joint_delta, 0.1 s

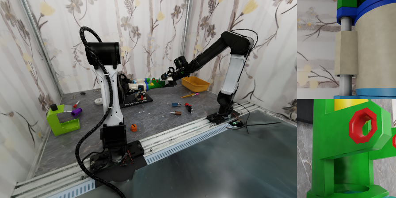R joints 18 91 44 10 -18 -76, 387 -124 106, 63 52 -57, 68 -2 73, 56. L joints -14 103 29 72 29 89, 386 116 148, 71 -71 -4, -5 0 -100, 20. Camera -328 326 430, 80 -37 -48, -42 -91 0

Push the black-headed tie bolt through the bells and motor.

R517493497516466490459 L495505498511513505480
